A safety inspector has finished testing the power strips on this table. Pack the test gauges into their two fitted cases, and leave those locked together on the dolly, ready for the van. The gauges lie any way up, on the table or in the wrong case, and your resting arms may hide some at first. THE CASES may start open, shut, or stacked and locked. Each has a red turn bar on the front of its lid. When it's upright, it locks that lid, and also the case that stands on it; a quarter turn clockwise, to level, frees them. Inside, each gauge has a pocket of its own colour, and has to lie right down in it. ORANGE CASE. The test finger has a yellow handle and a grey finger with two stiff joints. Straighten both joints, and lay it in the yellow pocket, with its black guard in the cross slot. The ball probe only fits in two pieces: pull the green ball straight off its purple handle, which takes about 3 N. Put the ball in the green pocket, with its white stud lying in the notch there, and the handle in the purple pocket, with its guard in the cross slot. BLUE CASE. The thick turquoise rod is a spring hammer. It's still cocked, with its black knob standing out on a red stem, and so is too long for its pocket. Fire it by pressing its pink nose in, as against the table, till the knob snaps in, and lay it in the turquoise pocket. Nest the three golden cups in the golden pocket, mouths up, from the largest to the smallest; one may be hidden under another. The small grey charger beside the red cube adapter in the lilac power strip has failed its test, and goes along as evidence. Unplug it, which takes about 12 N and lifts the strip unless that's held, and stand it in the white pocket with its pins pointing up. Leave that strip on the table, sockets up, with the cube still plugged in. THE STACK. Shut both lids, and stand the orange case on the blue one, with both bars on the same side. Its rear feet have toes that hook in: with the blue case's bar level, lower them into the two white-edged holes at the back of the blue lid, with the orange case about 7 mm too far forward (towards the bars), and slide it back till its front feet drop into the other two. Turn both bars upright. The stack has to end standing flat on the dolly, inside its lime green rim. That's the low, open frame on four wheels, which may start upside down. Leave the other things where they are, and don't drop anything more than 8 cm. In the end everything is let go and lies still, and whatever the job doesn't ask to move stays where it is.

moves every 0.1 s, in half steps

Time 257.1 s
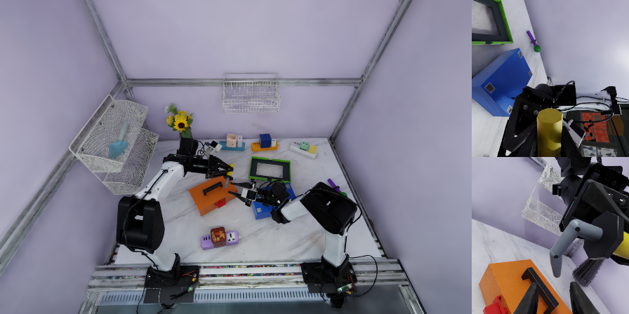C550 R491669357403485518523445580033 L494655367597525502525406475020

R480474502502502512500
R480484501499502508500
R480494501498502506500
R481496503496502505500
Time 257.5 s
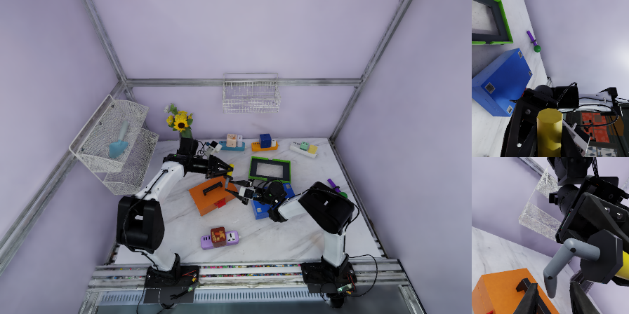C550 R488667357403482517525444579033 L494655367597525502525406475020

R481498505496502505500
R486498503
R491502501
R494502500
